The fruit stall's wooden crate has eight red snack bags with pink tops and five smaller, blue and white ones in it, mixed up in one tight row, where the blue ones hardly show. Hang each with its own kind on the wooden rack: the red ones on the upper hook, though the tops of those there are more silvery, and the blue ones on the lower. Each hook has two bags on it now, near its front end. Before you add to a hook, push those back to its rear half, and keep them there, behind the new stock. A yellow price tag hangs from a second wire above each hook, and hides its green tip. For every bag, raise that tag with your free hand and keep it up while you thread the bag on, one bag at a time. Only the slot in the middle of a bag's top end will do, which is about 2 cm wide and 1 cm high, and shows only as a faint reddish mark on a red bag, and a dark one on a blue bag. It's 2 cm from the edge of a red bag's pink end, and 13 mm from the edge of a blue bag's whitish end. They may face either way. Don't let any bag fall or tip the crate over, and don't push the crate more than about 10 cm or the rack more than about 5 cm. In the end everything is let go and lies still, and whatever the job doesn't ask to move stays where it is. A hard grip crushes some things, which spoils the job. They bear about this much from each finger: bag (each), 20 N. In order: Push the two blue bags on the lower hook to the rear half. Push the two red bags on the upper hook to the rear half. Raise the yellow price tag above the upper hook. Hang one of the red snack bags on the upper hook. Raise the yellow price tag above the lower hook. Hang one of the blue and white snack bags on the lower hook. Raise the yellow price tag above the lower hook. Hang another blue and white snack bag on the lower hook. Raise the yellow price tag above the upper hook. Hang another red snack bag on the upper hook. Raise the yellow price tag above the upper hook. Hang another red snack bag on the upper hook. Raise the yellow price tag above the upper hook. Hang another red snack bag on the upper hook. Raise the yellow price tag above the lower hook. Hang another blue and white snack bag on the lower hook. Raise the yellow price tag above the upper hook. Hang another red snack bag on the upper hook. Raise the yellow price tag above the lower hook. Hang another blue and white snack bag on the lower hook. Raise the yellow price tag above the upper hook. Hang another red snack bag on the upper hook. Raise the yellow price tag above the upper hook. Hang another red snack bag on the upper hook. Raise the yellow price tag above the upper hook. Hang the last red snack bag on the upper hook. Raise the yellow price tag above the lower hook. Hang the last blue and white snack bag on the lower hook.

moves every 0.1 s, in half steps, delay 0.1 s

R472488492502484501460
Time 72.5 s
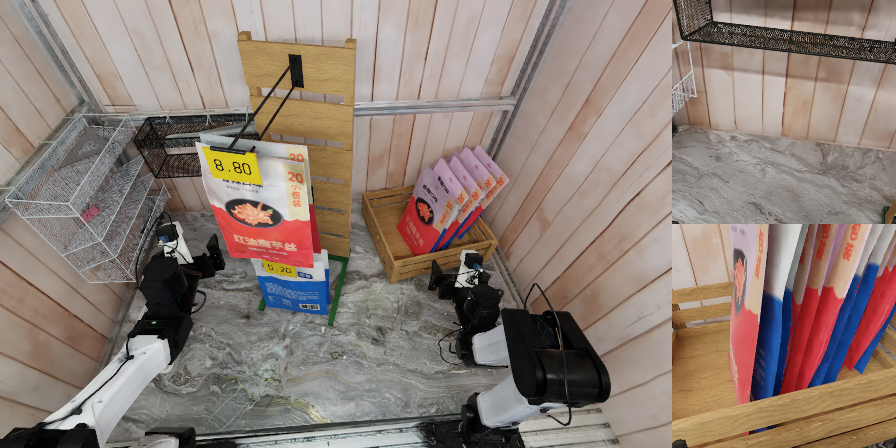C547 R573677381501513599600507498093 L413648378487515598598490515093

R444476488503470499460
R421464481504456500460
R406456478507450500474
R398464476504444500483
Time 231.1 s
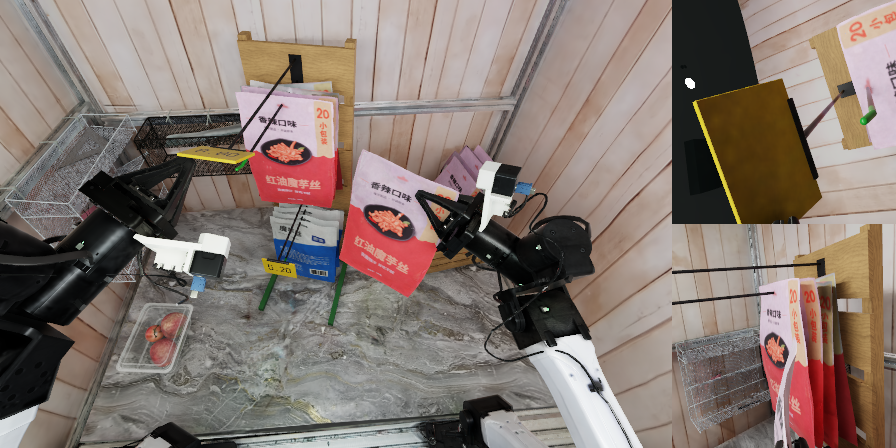C547 R529585350423475558558510581004 L454556336555478581478589540002

R442480444500480493500
R461484460500490493500
R465480465501492494500
R461482465501492494500
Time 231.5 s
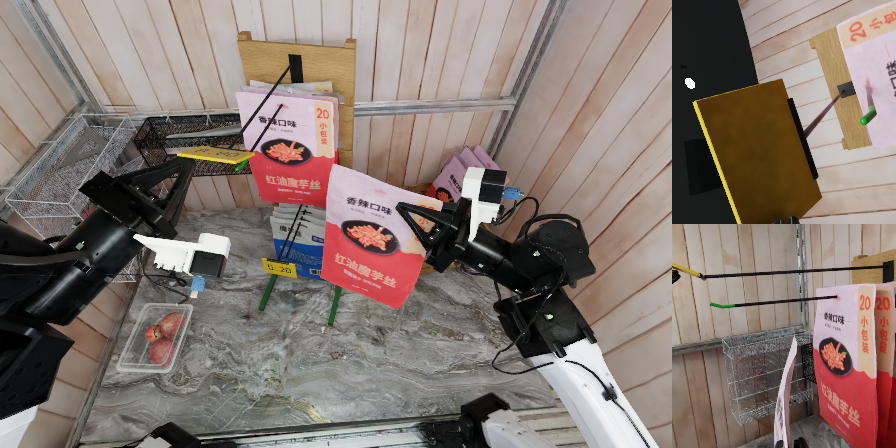C547 R520582340415475546546507589004 L454556336555478581478589540002

R447478456502488492500
R458484468500492493500
R458486477501494491500
R450490482501494491500
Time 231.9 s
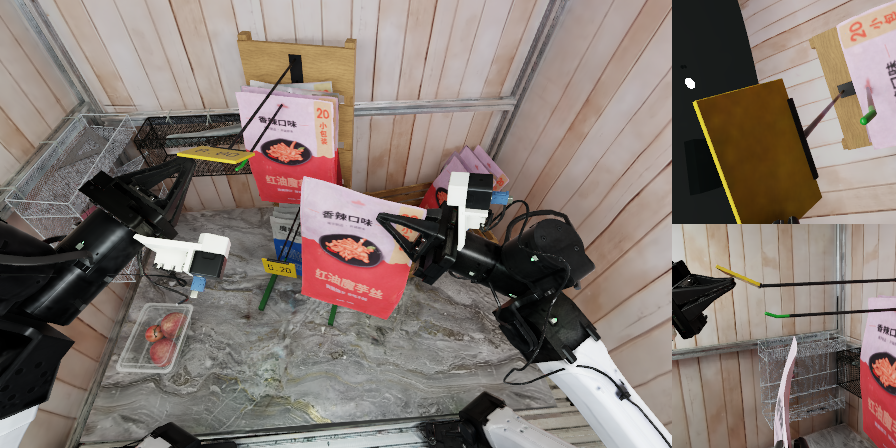C547 R511577331410475535534505594004 L454556336555478581478589540002

R441486478502492489500
R430484481502492492500
R428480492504496493500
R441484502504500493500
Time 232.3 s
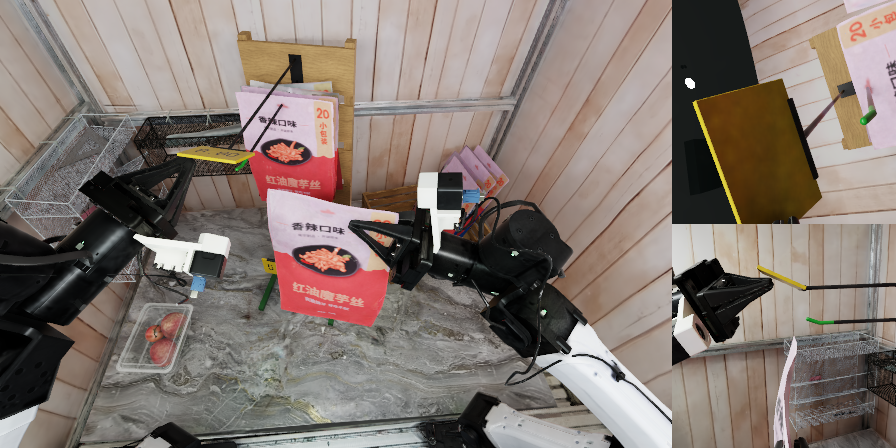C547 R500575326406477525524504597004 L454556336555478581478589540002

R439484517504504493500
R435482526503506495500
R440480522505506496500
R436480529504506498500
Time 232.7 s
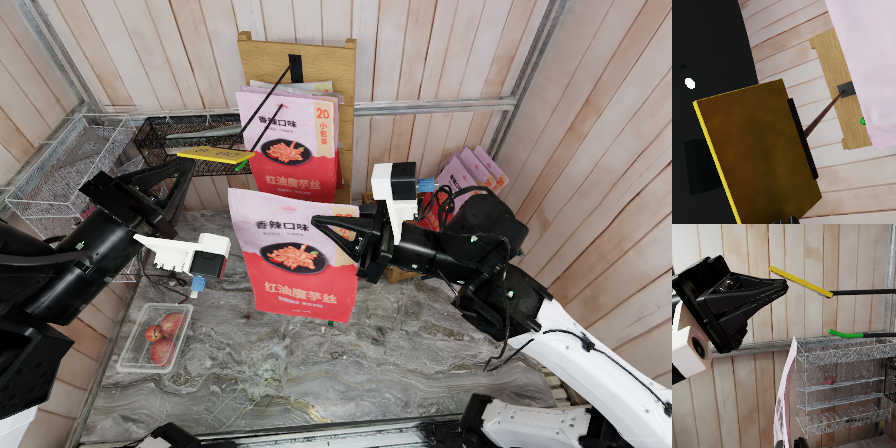C547 R486574328404479521521504598004 L454556336555478581478589540002

R442478531505508499500
R445470530506508501500
R465472519508506502500
R473472514510506503500
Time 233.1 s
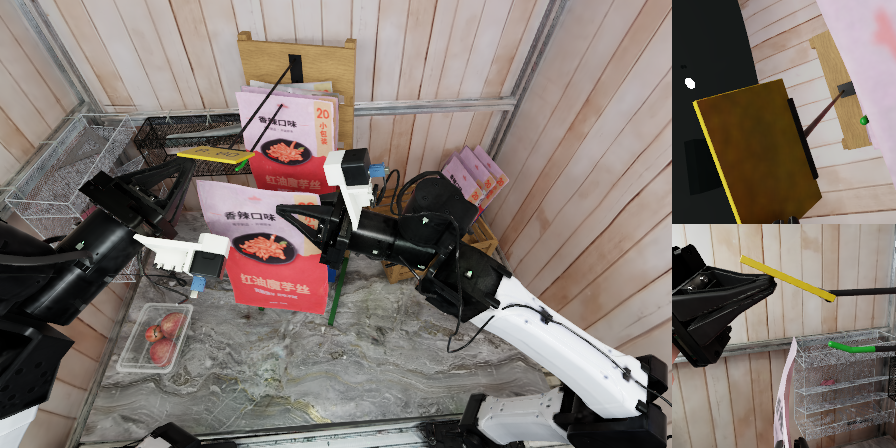C547 R477574332404482522522505597004 L454556336555478581478589540002

R477470512510504503500
R476466509510504503500
R476468509510504503500
R483474506508504502500
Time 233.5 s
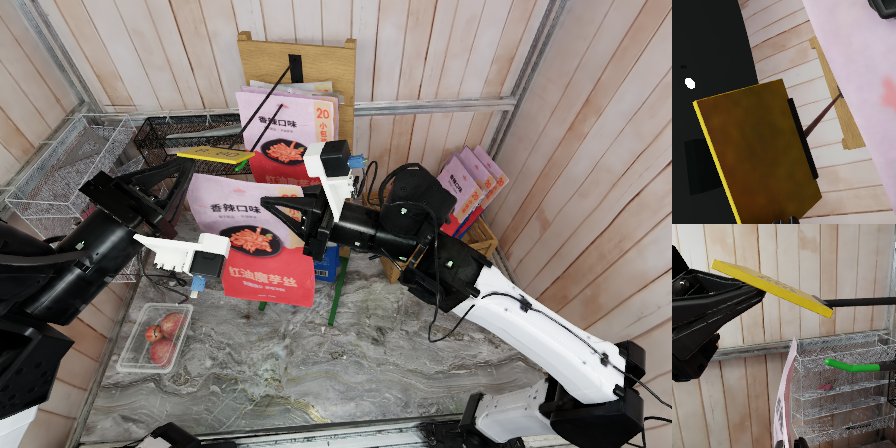C547 R472573335404482523523504597004 L454556336555478581478589540002

R485476505508504502500
R488476504508504502500
R486476503508504502500
R486478503508504502500
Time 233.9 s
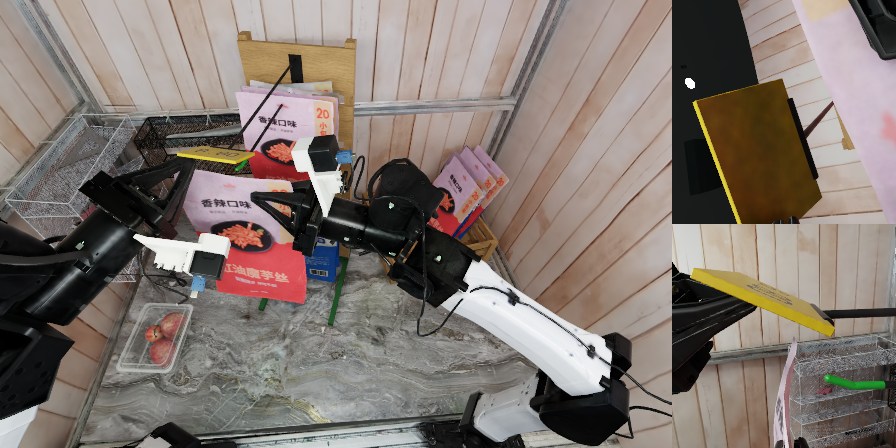C547 R469572336405481523523504597004 L454556336555478581478589540002

R489480503508504502500
R495480501508504502500
R500478500508502502500
R504476498508502502500
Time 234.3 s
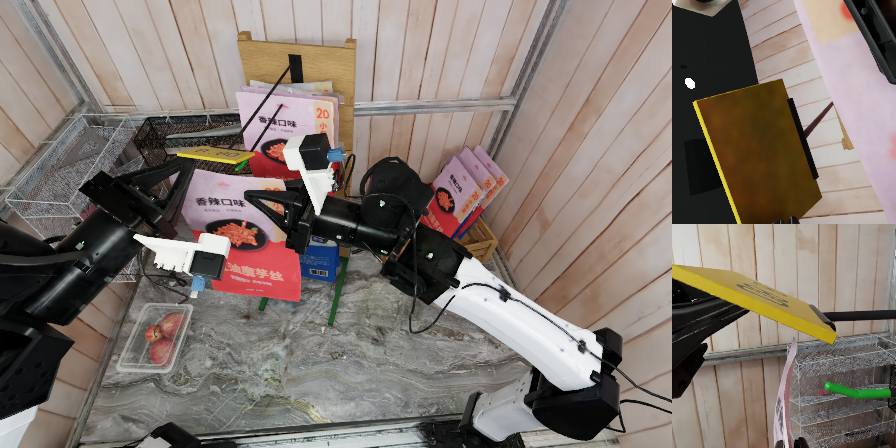C547 R467572337405482523523504597004 L454556336555478581478589540002

R505476496508502502500
R505480496508502502500
R502482497508502502500
R502484497506502501500
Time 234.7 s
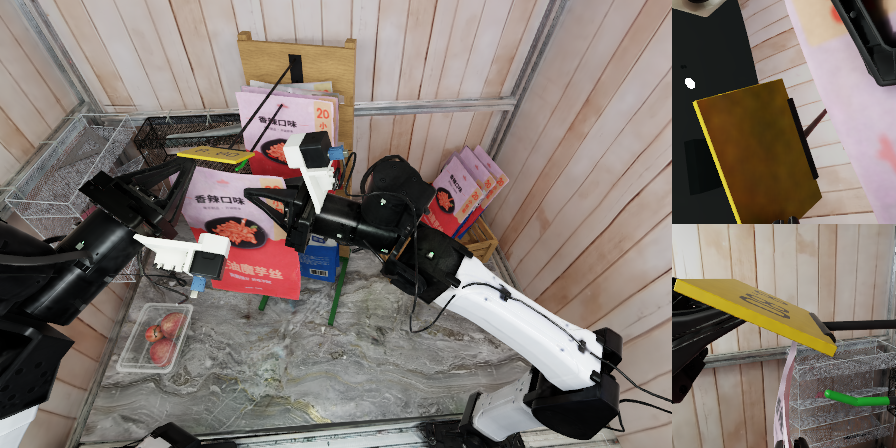C547 R467571337405480523523503597004 L454556336555478581478589540002

R501490498
hold
R497506501
R496508502
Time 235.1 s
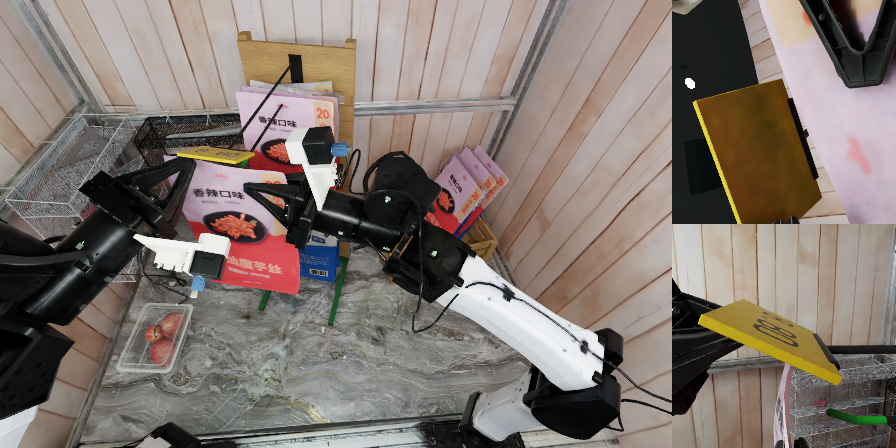C547 R468568336405478523524500597004 L454556336555478581478589540002

R496508502
R498508503
R499506502
R500504500
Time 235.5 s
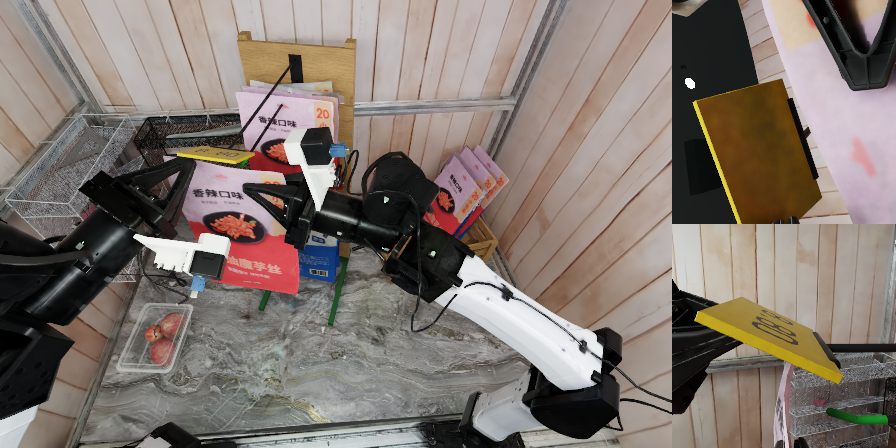C547 R467568337405479524524500597004 L454556336555478581478589540002

R500504500
R500504500
hold
hold
hold
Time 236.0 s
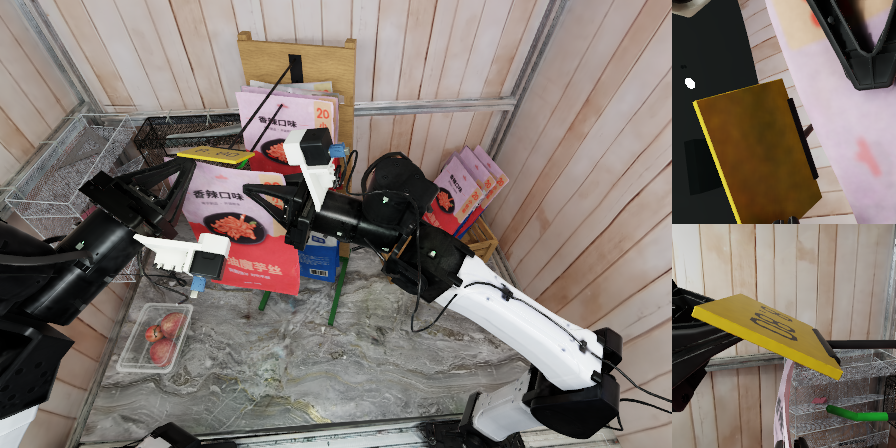C547 R467569337405479524524501597004 L454556336555478581478589540002

R503500507
R507500511500504500500
R508500514
R508500514
R512500519500506500500
R513498522500506500500
R511500521
R512498519500506500500
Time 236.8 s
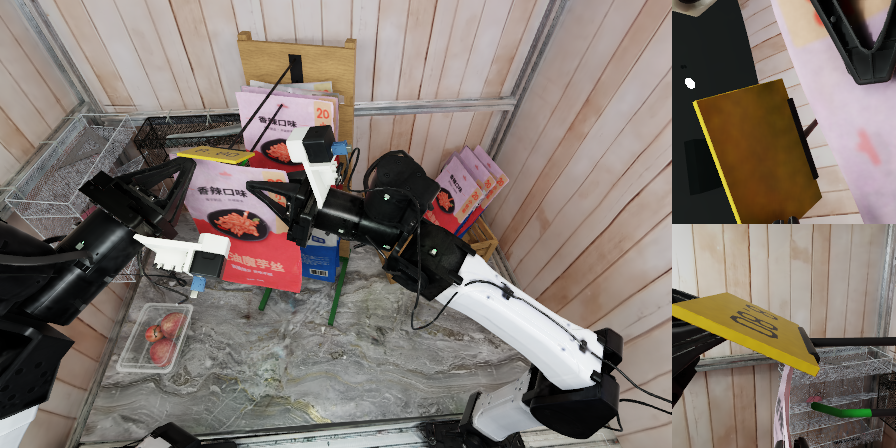C547 R468569339406480526526501597004 L454556336555478580478589540002

R512498519
R512500519500506500500
R511500521
R511500521
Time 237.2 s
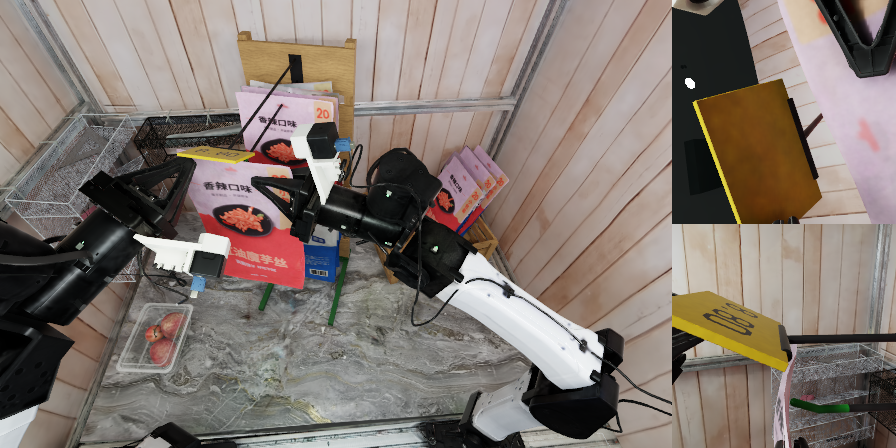C547 R469569341406480528528501596004 L454556336555478580478589540002

R511504521500506500500
R509504520
R506506517498504499500
R505506515
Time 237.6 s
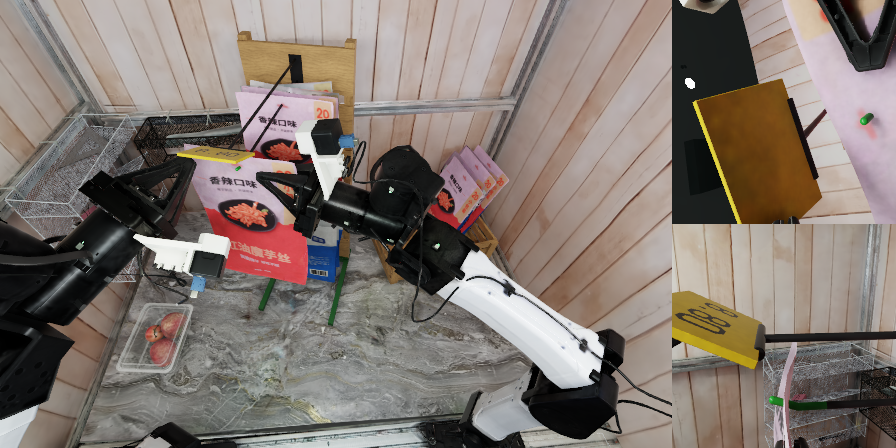C547 R471569343407480530531501595004 L454556336555478580478589540002

R504506512
R504506509
R502506508
R502506508
R502506508
R502504508
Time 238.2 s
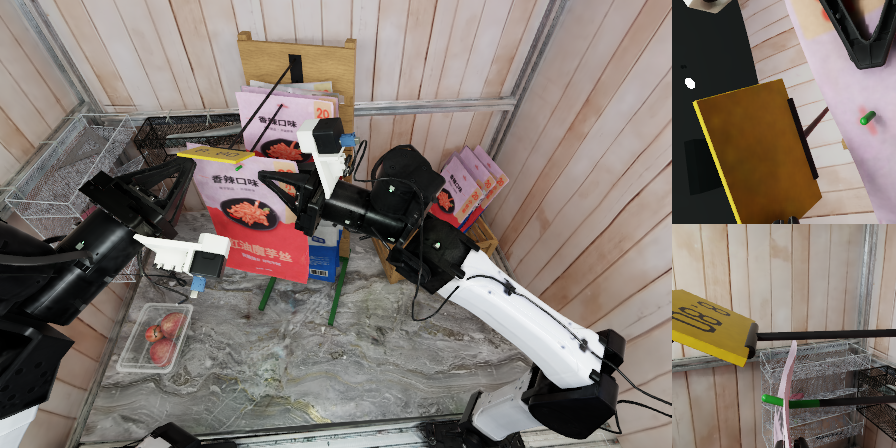C547 R471569344407480531531501595004 L454556336555478580478589540002

R500504504
R497504501
R498504499
R498504499
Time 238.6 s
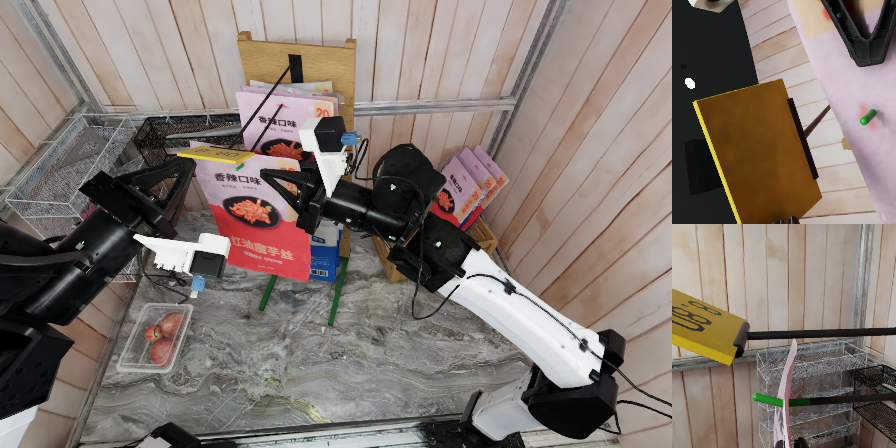C547 R472569345407480532532501595004 L454556336555478580478589540002

hold
hold
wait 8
R506498522501494503500 L501506503501498494500
R513496545502486504500 L501510503504498486500
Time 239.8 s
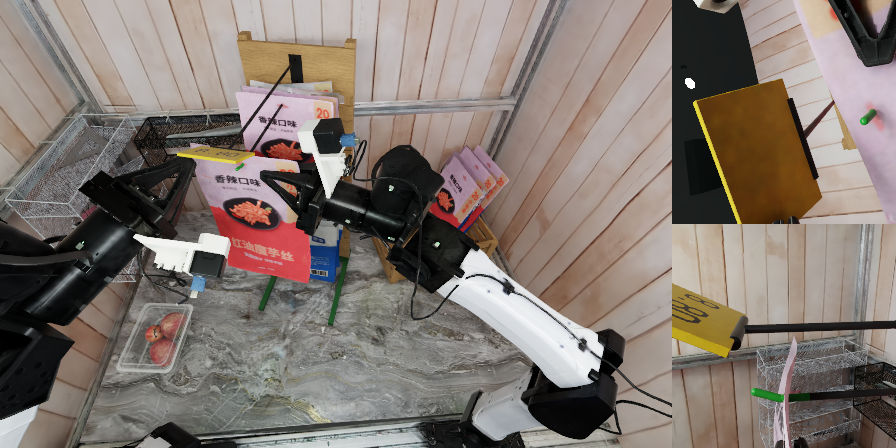C547 R472570345407481531532501595004 L454557336555477580478589540002

R517496569502486504500 L500518507505496480500
R517496578502486504500 L498512508508496475500
R517494573501490505500 L491498504515494472500
R516496570501494505500 L487488502516494470500
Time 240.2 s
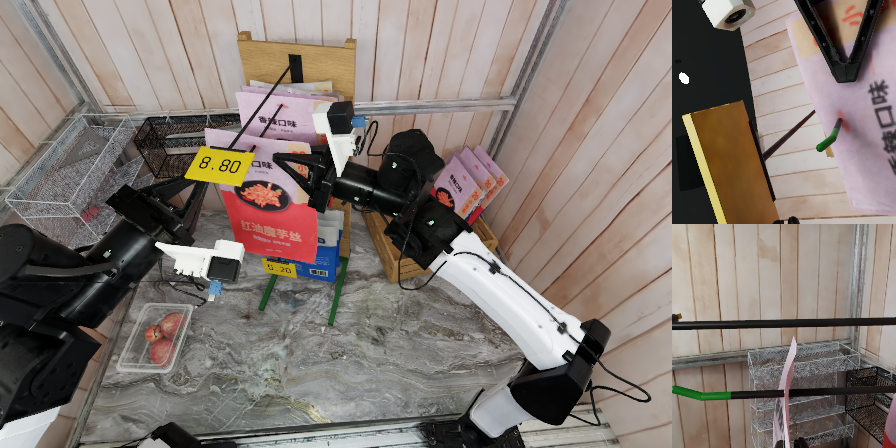C547 R475571358406479528528501596004 L455563338554476581483591539002

R511494548501496505500 L489482498514494476500
R512496554501498505500 L492484502514494476500
R515496565501500505500 L492492505514494476500
R513496557 L492498505511494478500
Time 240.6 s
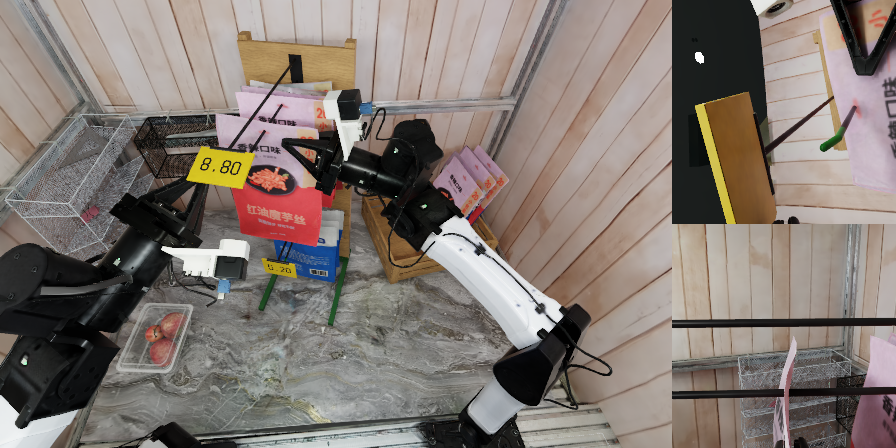C547 R477571367407475526526500596004 L455564338549466580491590543002

R517496566500506504500 L493500508511494478500
R517498569499506506500 L493498508514494476500
R513496557498504503500 L491496507512496479500
R511496539498504503516 L494500510514496480500
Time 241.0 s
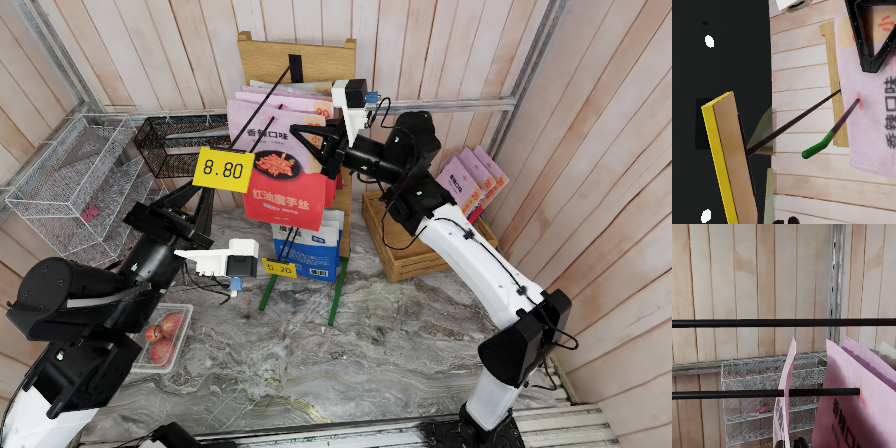C547 R479571377408473527528500596004 L456567340545460580498589546002

R504496516497502501516 L493500512518496478500
R500502507496500500510 L496512519516494477500
R496520514490502494500 L498518520516494477500
R522530511485502491500 L495512513516494477500
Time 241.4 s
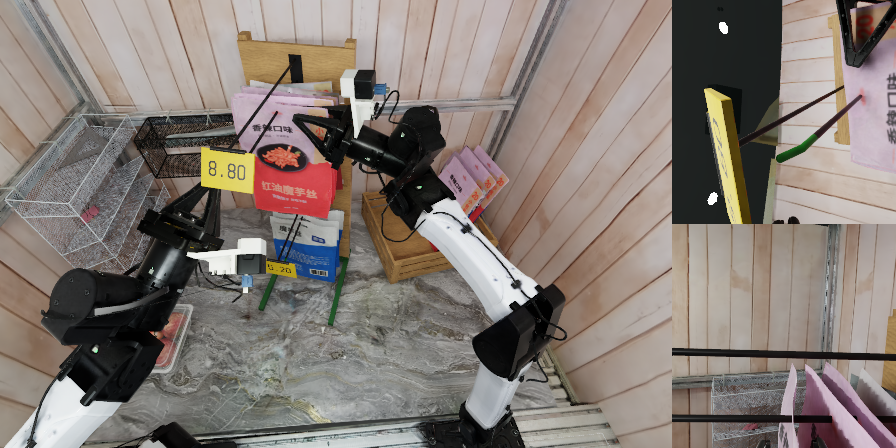C547 R481567378409466526529496596019 L456569343541452578504586552002

R550536506483502490500 L494512506514496480500
R571536498483500490500 L493512503512496484500
R584526485486500492500 L493518500509498489500
R583520475490498494500 L492522498508498491500
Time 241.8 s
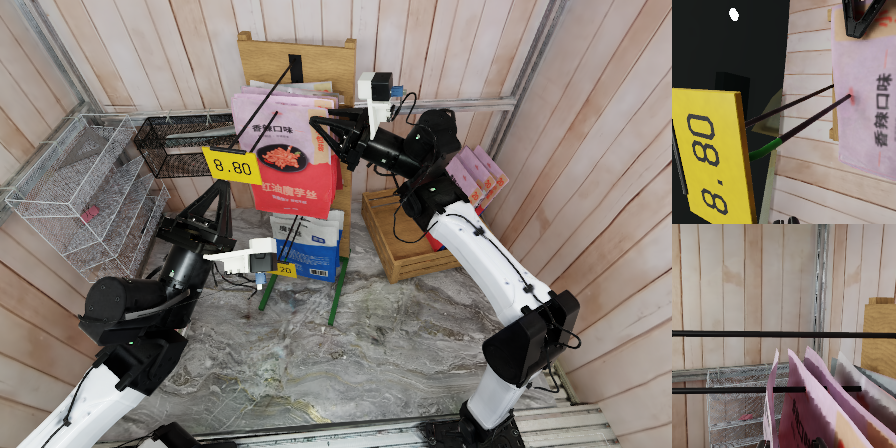C547 R490569380410469529531498595019 L457574345536446576508583555002

R575522475489496496500 L494530499504498493500
R569542490486502496500 L493520496503498495500
R565562504480508498500 L491504495503498495500
R562576514476514497500 L491494492503498495500
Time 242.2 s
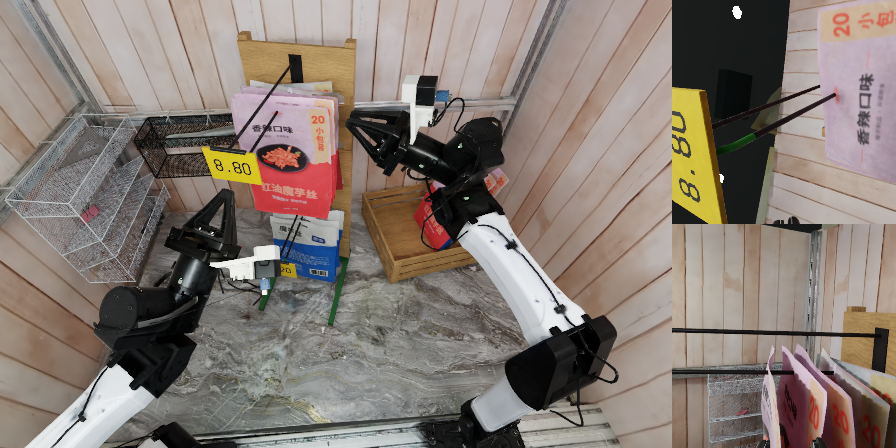C547 R504569376411467531534497594019 L457579346536444575509582556002

R562580521476518497500 L491496495
R561578523479520499500 L494500499
R565578525478522501500 L496502500
R547562523481518500500 L497502501
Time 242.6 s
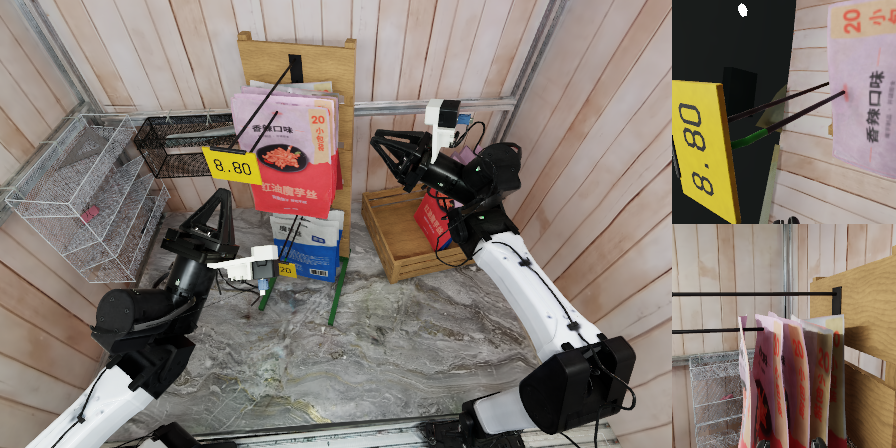C547 R515578377414469541542502591019 L456577345535443574510581558002

R548562524480520502500 L497504501
R554564527480522502500 L500504500
R566578530477526503500
R553564529479522504500
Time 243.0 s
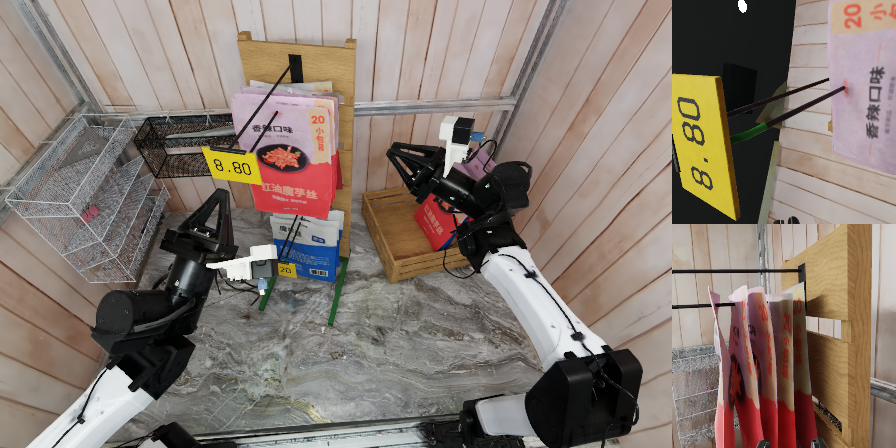C547 R523586379418470549550506586019 L456578345534443575510581558002

R552566526479522504500
R556568527481524505500
R569580529479528504500
R556566527479524504500
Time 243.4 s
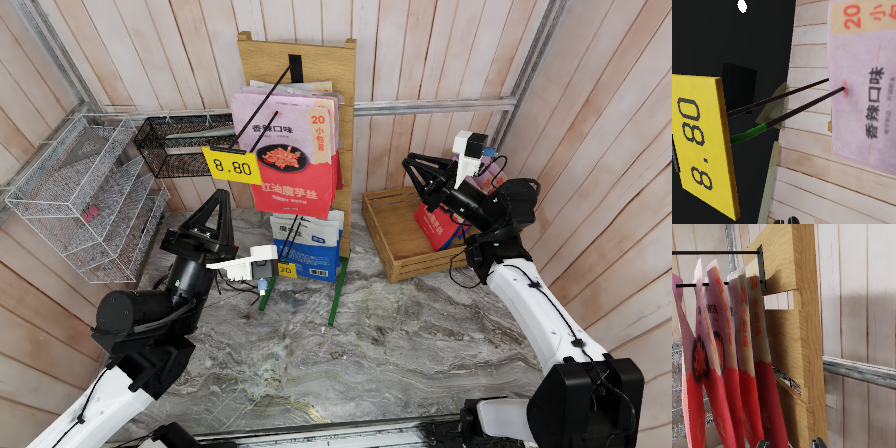C547 R532593382425471559559510580019 L456578345534443575510581558002

R555566526479522504500
R557568525481524505500
R570580528478528506500
R555570526481522505500
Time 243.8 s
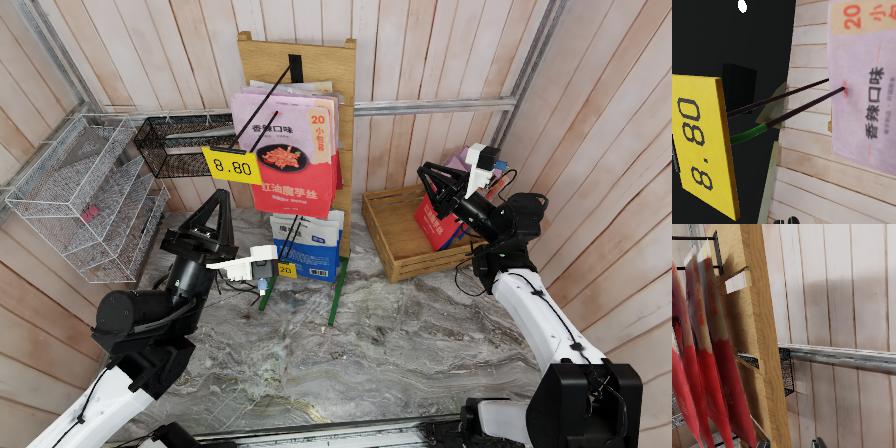C547 R541601384432472568567514573019 L456578345534443575510581558002

R554568523481522505500
R558570523481524505500
R571584526478528506500
R556572524480522507500
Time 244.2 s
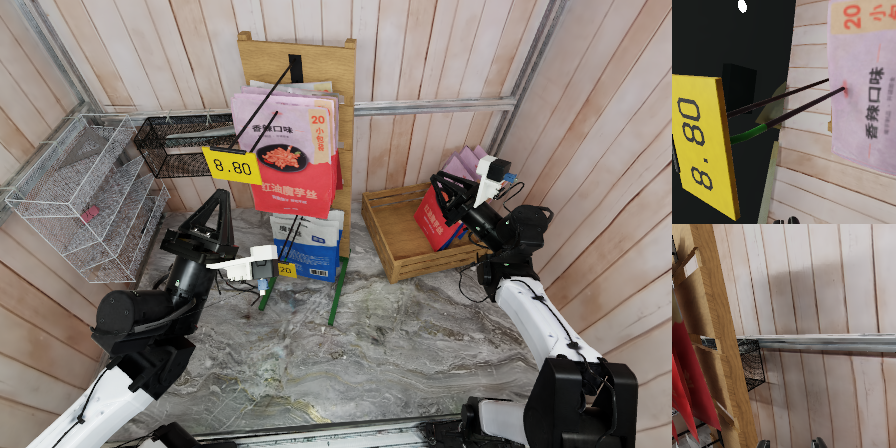C547 R550608387440474576574517564019 L456578345534443575510581558002

R557572522481522505500
R560576524480524507500
R573592530477528507500
R558584528477522507500
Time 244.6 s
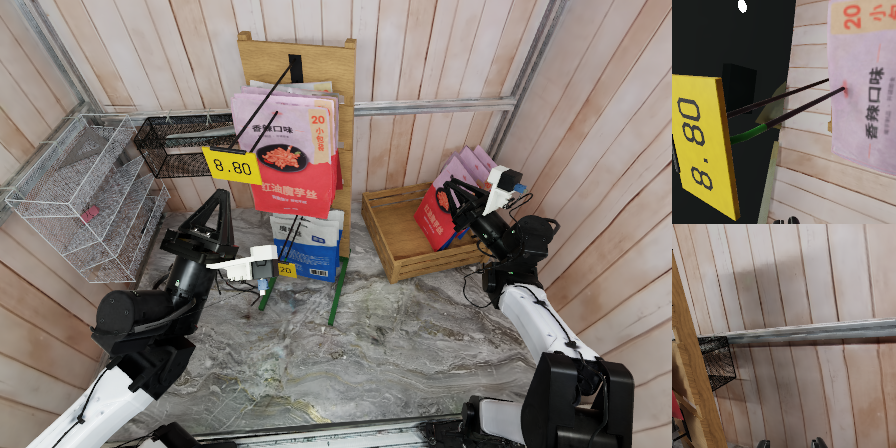C547 R558614388449475582581520556019 L456578345534443575510581558002

R559588530475522506500
R561590530475524506500
R572600531475528506500
R558592528477522507500
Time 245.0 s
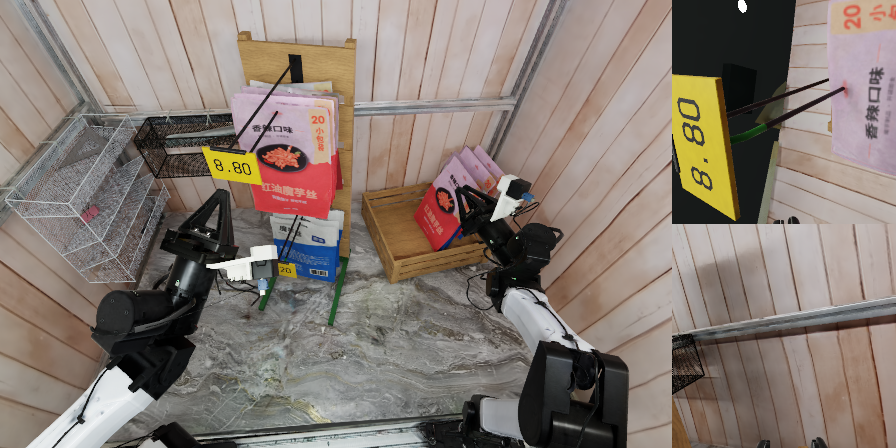C547 R567621391459477588586524546019 L456578345534443575510581558002

R558594528478522506500
R561594527480522507500
R570602528480526507500
R567614528481526508500
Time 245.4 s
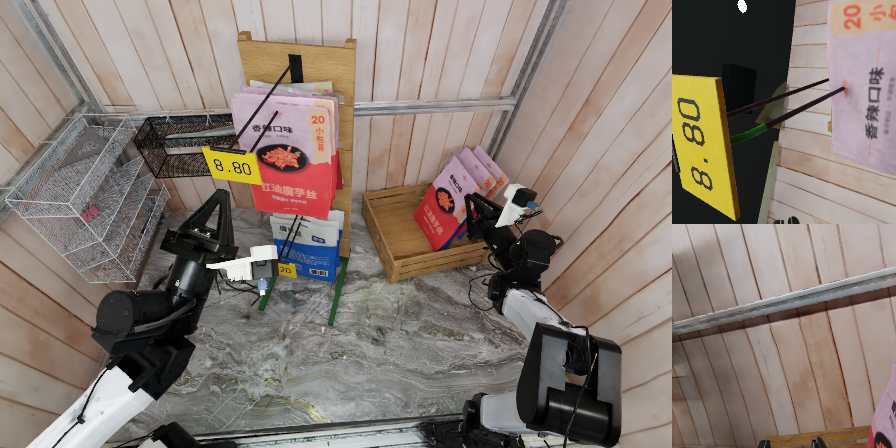C547 R576629394469480593589528536019 L456578345534443575510581558002

R560614529487524506500
R550602525490522505500
R543588526493518503500
R536568522496516502500
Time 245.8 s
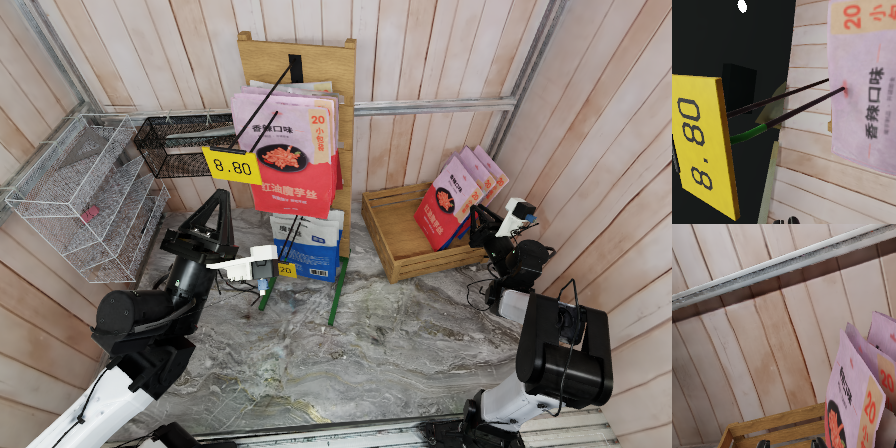C547 R584643398478482596591531526019 L456578345534443575510581558002

R532560521496514502500
R528556519495512504500
R524544522493510503500
R522536522492508502500
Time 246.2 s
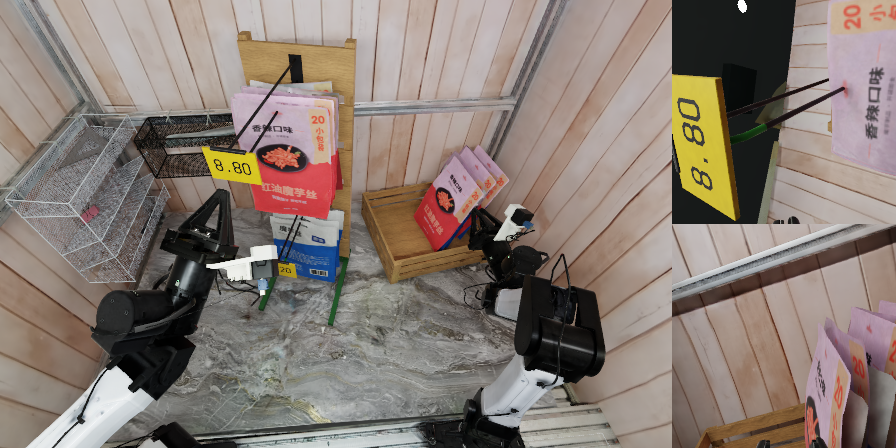C547 R587649401483480596593530523019 L456578345534443575510581558002

R520528526491506504500
R519528527489504503500
R519536527486504503500
R519542527485504505500
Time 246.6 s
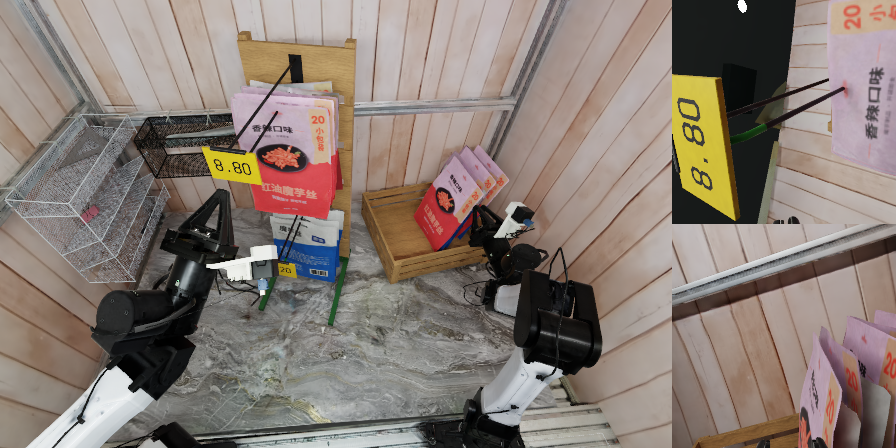C547 R588647403484477596593529523019 L456578345534443575510581558002

R516546524484504504500
R515546518483504506500
R512544514484504504500
R512544512484504504500
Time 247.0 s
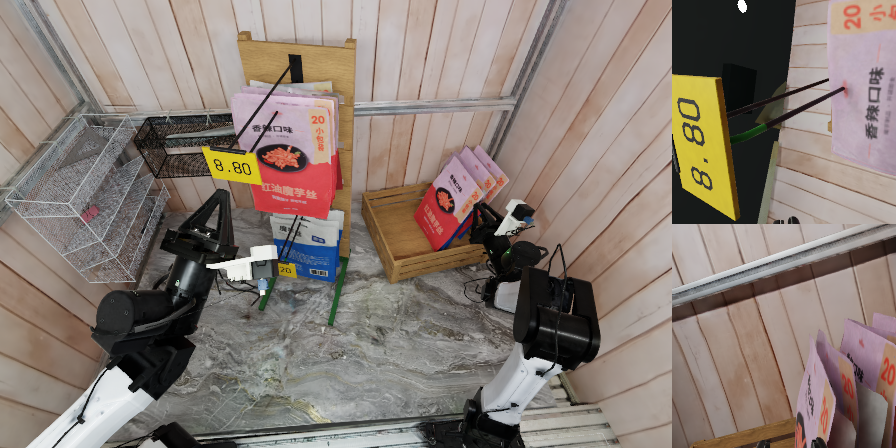C547 R589647405484477596593529523019 L456578345534443575510581557002

R512544512484504504500
R512544512484504504500
R512540512485504505500
R508532510488502504500
R506520506492502502500
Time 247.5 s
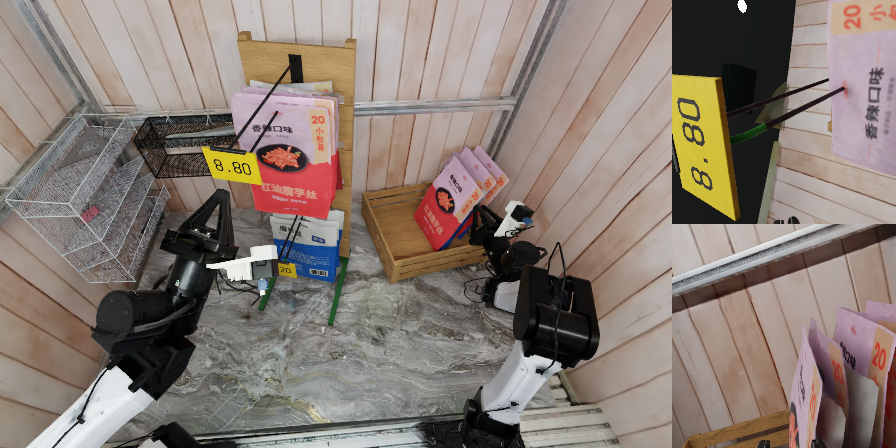C547 R590651406485480597593531520019 L456578345534443575510581557002

R502510504
hold
hold
hold
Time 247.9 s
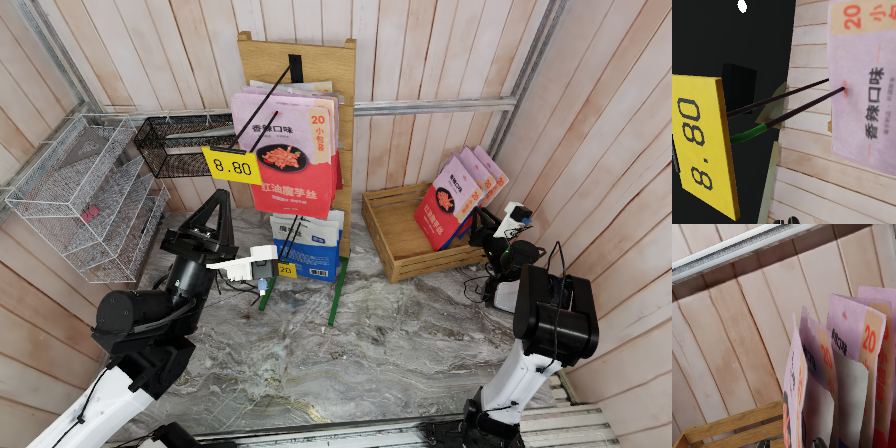C547 R591653406486484598593533519019 L456578345534443575510581557002

hold
R498496499
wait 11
R495498504 L507484516
R494500510500498500500 L514468532
R495500516 L517448545
R499504521500498500500 L515434544
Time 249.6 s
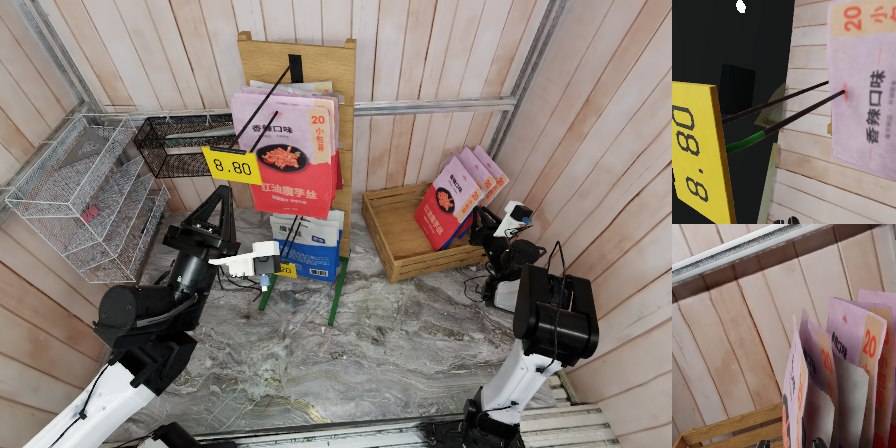C547 R591652407486482597593532519019 L457576347534443575510581557002

R500514523 L505450515
R502518524 L490462478
R502516524499498502500 L482464456503500499500
R502514524 L479464450502500501500
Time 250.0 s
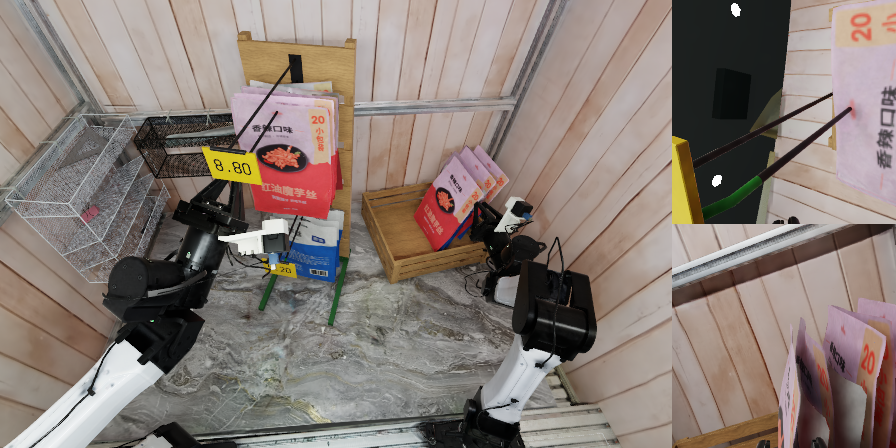C547 R592651410486481597593531519019 L460572351535445576509583556002

R502514524 L482468459497500505500
R500510523 L487470467494498510500
R491508515500496500500 L489474475491498515500
R481510508 L492482481489500519500
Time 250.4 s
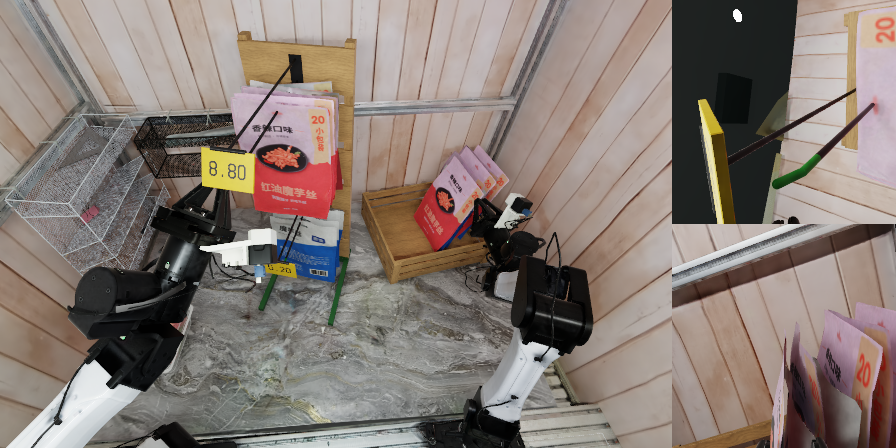C547 R594651413486480597593530520019 L458568344538447576509584554002

R473512502496494502500 L496488488488500521500
R468508499497492501500 L499490490487502522500
R470508508496494502500 L499492490487502522500
R470508515495496504500 L496490491487502522500
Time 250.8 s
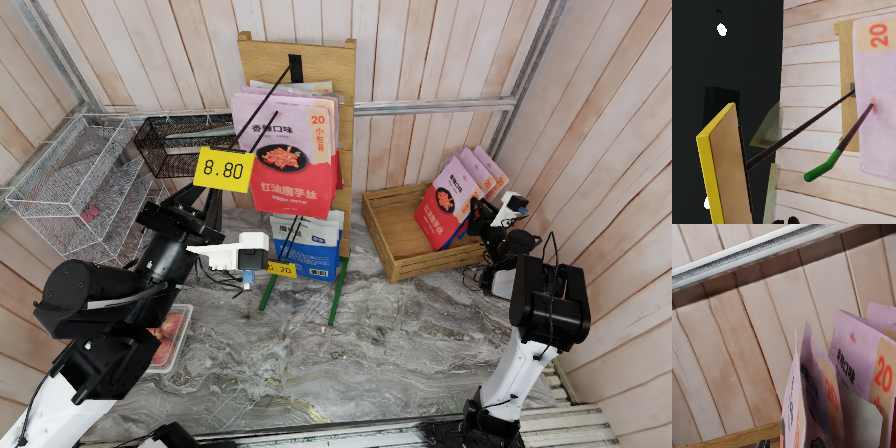C547 R591651414484480597593530522019 L458565341543455578503587548002

R471506529494500506500 L495490492487502522500
R474508540492502509500 L494490494488504523500
R476510548491504511500 L498492496488504523500
R479522550488504512500 L499494497489506522500
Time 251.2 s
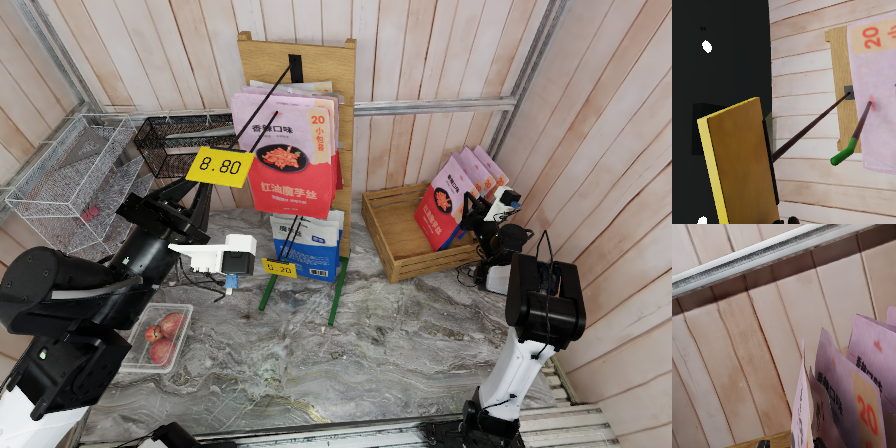C547 R586649418483479596592531523019 L456562339548463580496590544002

R483528548487506513500 L501496498489504522500
R485530545486506512500 L502498501492504521500
R487528537488504512500 L500498500494502517500
R493526524489502510500 L496492495498500515500
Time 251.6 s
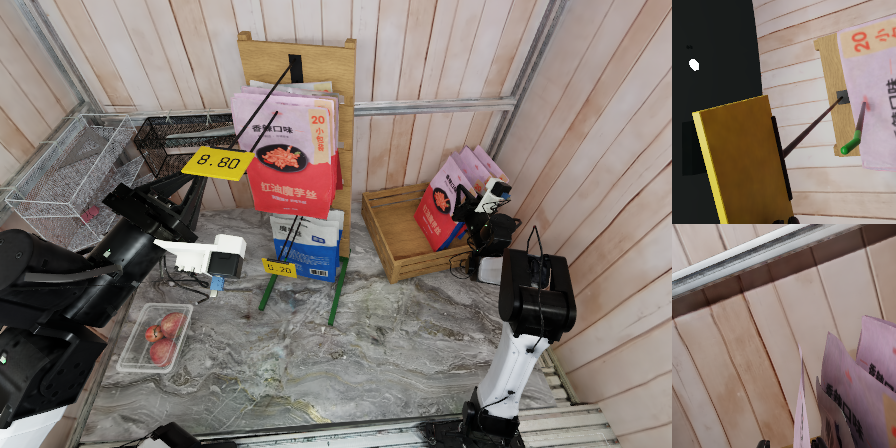C547 R584649425486480597592534520019 L456561338553472580489591539002

R496528514490500508500 L492486493501498514500
R495532509489500507500 L490480494503496514500
R492530509489498507500 L490478494504496512500
R492530509489498507500 L489480496504496512500
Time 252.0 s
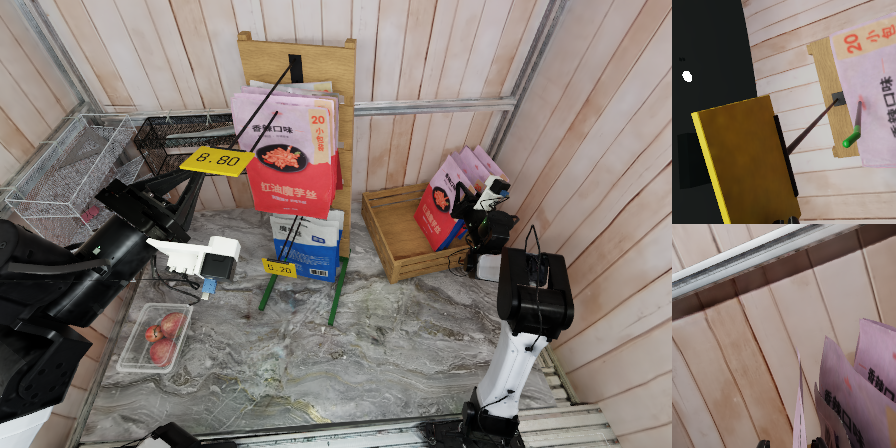C547 R584648426488480597592535518019 L455559336555476580483591538002

R490528508490498508500 L489480496504496512500
R491524507491498507500 L490484497504496509500
R492518505495498504500 L494488499503498507500
R496508502 L495492501
